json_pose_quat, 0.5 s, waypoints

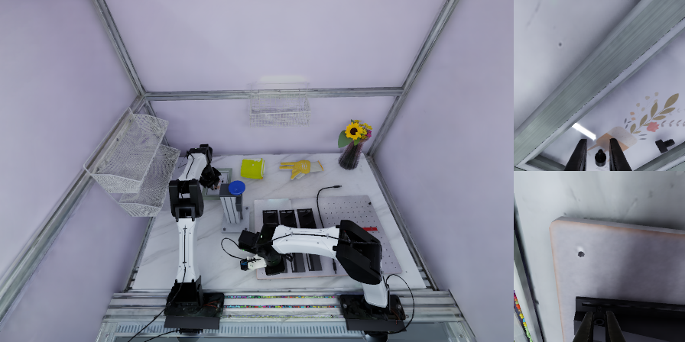R 127 21 43, 0 -12 -99, 99 17 -2, 8. L 508 315 25, 5 -6 -100, 72 -68 8, 19. Camera -117 64 879, 65 3 -76, 2 -100 -3
{"right": {"position": [0.127, 0.021, 0.043], "rotation": [0.039, 0.642, 0.764, -0.046], "gripper": 0.008}, "left": {"position": [0.508, 0.315, 0.025], "rotation": [0.039, 0.918, 0.395, 0.011], "gripper": 0.019}}

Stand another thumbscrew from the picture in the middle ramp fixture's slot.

{"right": {"position": [0.127, 0.021, 0.038], "rotation": [0.041, 0.643, 0.763, -0.055], "gripper": 0.000}, "left": {"position": [0.508, 0.312, 0.026], "rotation": [0.041, 0.917, 0.396, 0.016]}}
